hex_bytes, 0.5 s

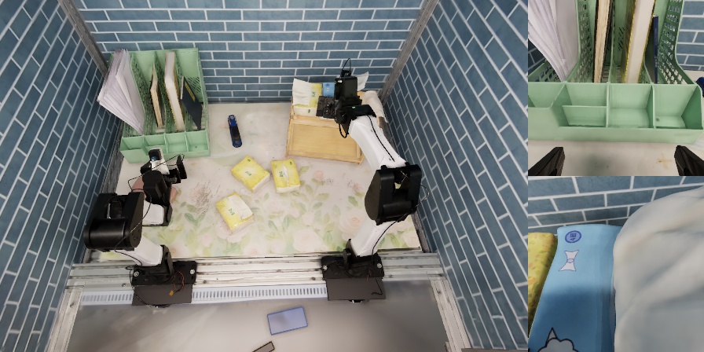R 263 719 702, 10 62 77, 99 -2 -12, 92. L -335 848 553, -14 21 97, 99 -2 14, 93. Camera 966, 1 86 50, 100 -2 0

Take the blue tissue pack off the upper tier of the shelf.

8058087FC800800800015800800800800800800000
